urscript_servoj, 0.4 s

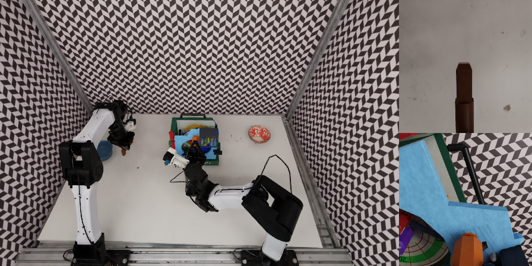R joints 54 101 46 56 54 -73, 364 -32 220, 100 0 0, 0 -31 95, 20. L joints -2 130 121 -80 1 12, 444 290 93, -1 -1 -100, -24 -97 1, 9. Camera -109 -52 870, 64 0 -77, 0 -100 0
servoj([0.9455, 1.7555, 0.8079, 0.9730, 0.9444, -1.2731]) # right
rq_move(200) # right
servoj([-0.0266, 2.2758, 2.1054, -1.3927, 0.0164, 0.2096]) # left
rq_move(230) # left

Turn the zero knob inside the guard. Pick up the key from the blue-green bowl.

servoj([0.9426, 1.7549, 0.8078, 0.9714, 0.9419, -1.4173]) # right
rq_move(255) # right
servoj([-0.0562, 2.1937, 2.1495, -1.4724, 0.0136, 0.1648]) # left
rq_move(255) # left
